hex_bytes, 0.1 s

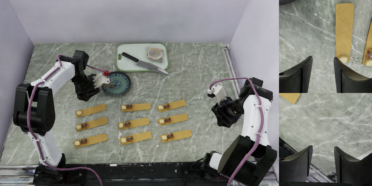R 366 826 377, -30 92 24, 65 1 76, 40. L -224 881 518, 27 96 7, 23 1 -97, 40. Camera 955, 2 85 52, 100 -3 0

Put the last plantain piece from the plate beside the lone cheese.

8008008008008008008C585C7BF8237F381F80B8BA
